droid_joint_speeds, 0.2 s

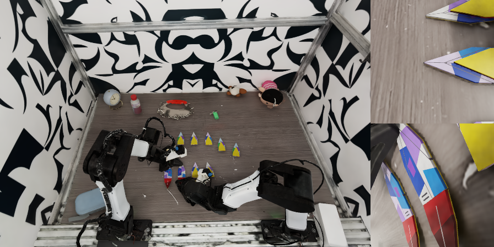R joints 76 110 44 25 22 108, 170 102 24, 53 58 -61, -41 -45 -79, 34. L joints -14 105 43 -8 48 66, 273 107 16, 1 -77 -64, -100 -2 1, 2. Camera -148 70 882, 60 1 -80, 1 -100 -1

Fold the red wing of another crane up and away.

[-0.05, -0.09, 0.08, -0.16, -0.03, -0.04, 0.64, 0.00, 0.00, 0.00, 0.00, 0.00, 0.00, 0.98]
